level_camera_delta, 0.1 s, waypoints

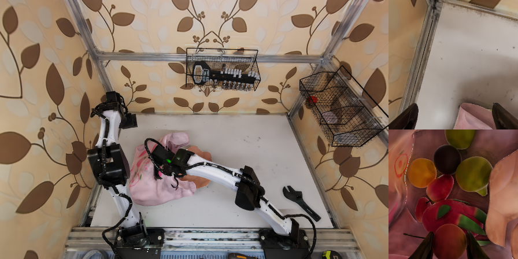R -147 794 378, -44 88 19, 89 39 25, 37. L -345 729 618, -11 89 44, 97 0 25, 86. Camera 917, 1 77 63, 100 -1 0

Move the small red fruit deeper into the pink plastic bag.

R473484511529450509495 L500499500500500500501
